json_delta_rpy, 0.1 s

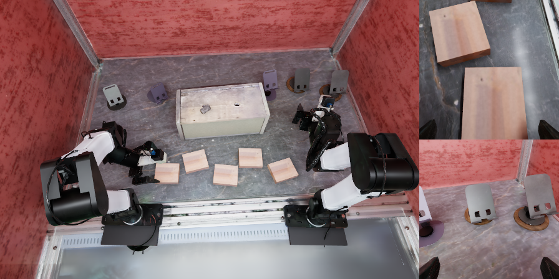R 368 -335 110, 96 -16 -23, -17 -99 -1, 95. L 155 232 54, 0 -65 -76, -100 2 -2, 95. Camera -138 35 845, 46 2 -89, 1 -100 -1

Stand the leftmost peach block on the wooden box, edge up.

{"left": {"position": {"x": 0.4, "y": 0.4, "z": -0.2}, "rotation": {"roll": 0.2, "pitch": 0.0, "yaw": -0.2}}}
